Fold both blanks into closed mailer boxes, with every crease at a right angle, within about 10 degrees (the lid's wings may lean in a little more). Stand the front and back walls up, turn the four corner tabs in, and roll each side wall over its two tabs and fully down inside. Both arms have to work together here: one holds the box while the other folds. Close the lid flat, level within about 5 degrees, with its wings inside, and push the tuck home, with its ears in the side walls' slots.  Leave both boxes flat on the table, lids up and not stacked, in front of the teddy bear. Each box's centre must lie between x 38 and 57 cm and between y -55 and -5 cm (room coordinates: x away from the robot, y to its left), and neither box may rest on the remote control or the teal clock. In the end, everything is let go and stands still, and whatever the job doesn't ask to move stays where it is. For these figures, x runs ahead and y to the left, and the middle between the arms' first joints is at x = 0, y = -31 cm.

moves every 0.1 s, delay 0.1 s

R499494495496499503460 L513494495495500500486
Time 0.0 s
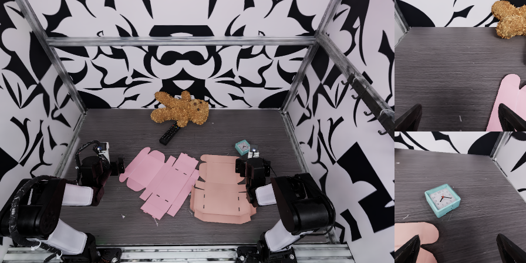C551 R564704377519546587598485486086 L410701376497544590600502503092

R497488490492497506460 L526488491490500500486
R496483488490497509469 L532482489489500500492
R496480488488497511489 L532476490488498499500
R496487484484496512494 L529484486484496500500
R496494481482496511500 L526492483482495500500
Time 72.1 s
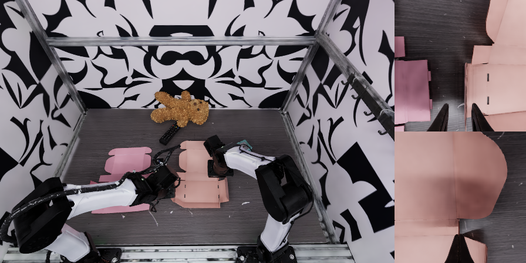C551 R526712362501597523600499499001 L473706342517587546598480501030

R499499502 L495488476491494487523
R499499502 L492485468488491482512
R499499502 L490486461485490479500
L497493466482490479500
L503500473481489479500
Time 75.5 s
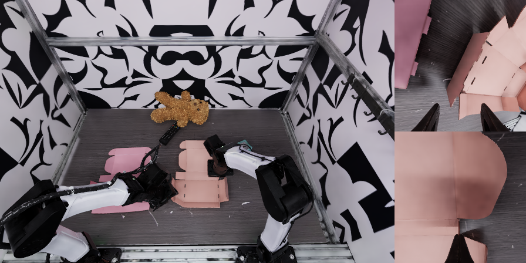C551 R526712362501597524600500500001 L479708334543587523576451543052

L505496500500501497500
L505495500500501497500
L505496499500501497500
L504496499
L504496499
L504496499
L504496499
L506492494499502498500
L506488489
L505496487
L503506486
L501516487
L498523487
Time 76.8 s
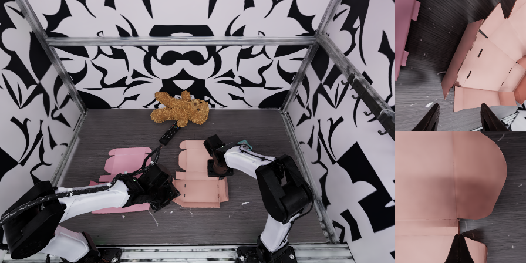C551 R526712362501597524600500500001 L481708332545586522575449542052

L498519490
L499513494
L499507497
L498506497
L503507495
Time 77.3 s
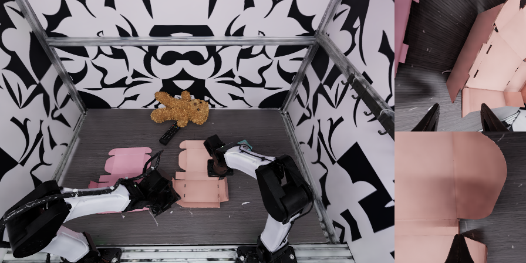C551 R526712362501597524600500500001 L482711330547586522575448542052

L509507495
L514507496
L519502500
L516496504
L511494505
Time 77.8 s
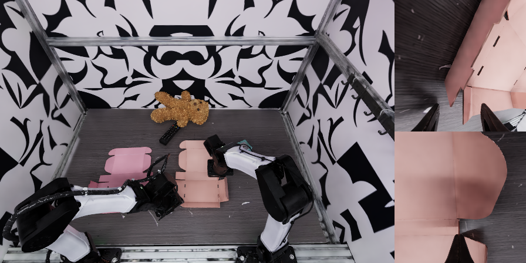C551 R526712362501597524600500500001 L486713328545587520576451542052

L507496504502502504500
L509497503501505508500
L512498502501508511500
L509500500501509513500
L501504497501508512500
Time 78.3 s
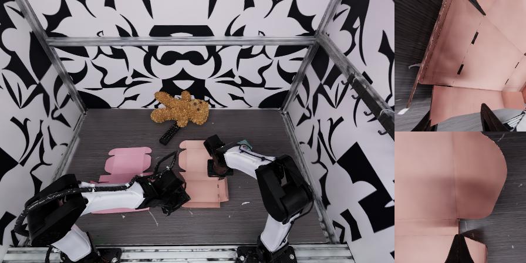C551 R526712362501597524600500500001 L492711330542588520580453538052

L495505496500505509500
L492505496500503507500
L493502499500506509482
L495500501501509513482
L496498502501512515490
